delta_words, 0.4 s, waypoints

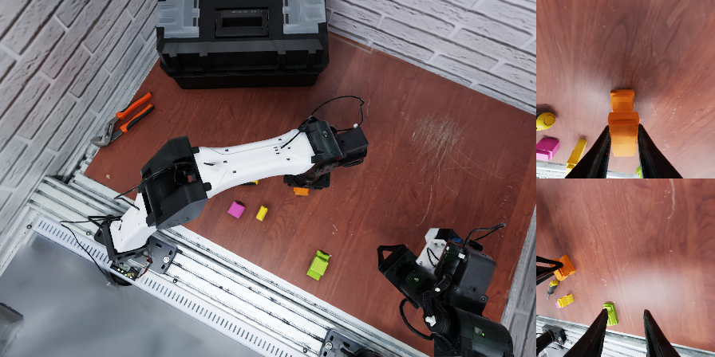R 256 647 -27, -10 91 39, 70 35 -62, 44. L 83 709 159, -1 100 -1, 99 1 -12, 31. Camera 754, -1 97 22, 100 1 0

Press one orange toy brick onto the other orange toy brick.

R right 0 open 1 L down 9 away 9 tipaway 0 close 31
